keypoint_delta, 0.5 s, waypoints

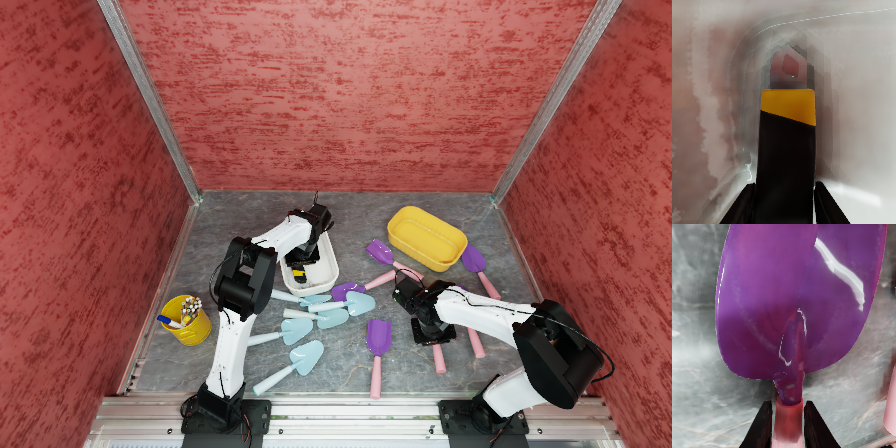R 283 863 308, 31 95 5, 95 -31 5, 18. L -107 862 543, -25 96 16, 95 20 24, 37. Camera 887, 1 78 63, 100 -2 0

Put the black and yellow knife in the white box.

R500500500519493502485504501 L500494501465491493535507511
